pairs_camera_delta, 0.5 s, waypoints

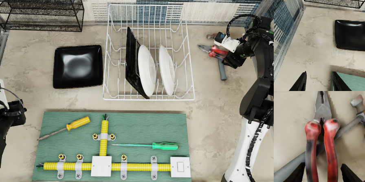R 392 -148 1005, -20 8 98, 56 -81 18, 64. L -394 42 747, -16 -40 90, 98 -17 10, 44. Camera 881, 2 -42 -91

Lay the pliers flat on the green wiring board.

R: position x=+0 y=+0 z=+5 rotation rx=+0.1 ry=+0.3 rz=-0.5 grip=-42 | L: position x=+0 y=+0 z=+0 rotation rx=+0.0 ry=-0.1 rz=+0.0 grip=+1
